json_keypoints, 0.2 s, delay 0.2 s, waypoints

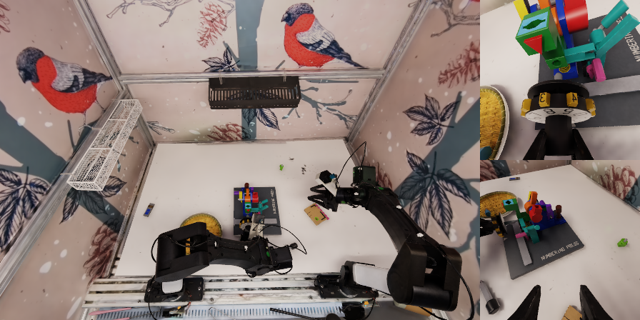R 284 -212 182, 38 77 -52, 89 -45 -1, 35. L 180 37 80, 79 14 -60, -5 -96 -29, 24. Camera -119 63 883, 64 0 -77, -2 -100 -1
{"right": {"points": [238.2, -303.6, 244.0, 259.4, -199.4, 181.9, 308.5, -224.1, 181.5]}, "left": {"points": [85.5, 19.8, 151.7, 178.9, 15.6, 73.4, 181.0, 57.6, 85.9]}}

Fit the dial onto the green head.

{"right": {"points": [238.7, -303.9, 243.8, 258.8, -199.4, 181.8, 308.4, -223.8, 181.3]}, "left": {"points": [87.2, 20.3, 153.2, 182.8, 28.9, 80.5, 183.7, 47.9, 86.6]}}
